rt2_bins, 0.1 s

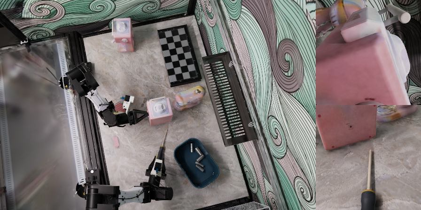R 355 -198 83, 32 88 -34, 94 -35 -2, 39. L 317 30 155, 100 9 -1, 4 -35 93, 34. Camera 343 -236 1417, 3 23 -97, 99 -13 0

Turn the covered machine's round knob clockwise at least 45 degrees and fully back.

0 128 128 128 128 128 128 145 128 128 128 157 131 128 255
